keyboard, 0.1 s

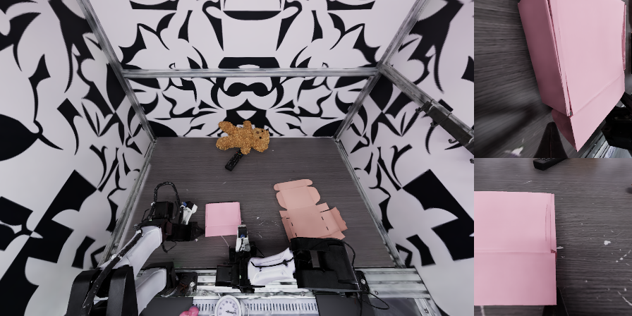R 22 782 210, -4 47 88, 100 -1 4, 0. L -143 768 221, 65 74 20, 76 -63 -14, 0. Camera 802, 0 78 62, 100 0 0

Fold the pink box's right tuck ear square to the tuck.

R> z15
